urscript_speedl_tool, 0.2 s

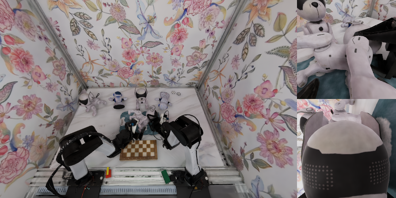R 2 728 415, -64 12 76, 6 99 -11, 73. L -71 729 361, 50 28 82, 85 1 -53, 96. Camera 796, 0 77 64, 100 0 0

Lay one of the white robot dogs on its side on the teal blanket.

speedl(in_tool([-0.031, -0.002, -0.026, 0.01, 0.01, 0.02]), a=5) # right
rq_move(59) # right
speedl(in_tool([-0.022, -0.001, 0.034, 0.07, -0.04, -0.02]), a=5) # left
rq_move(1) # left
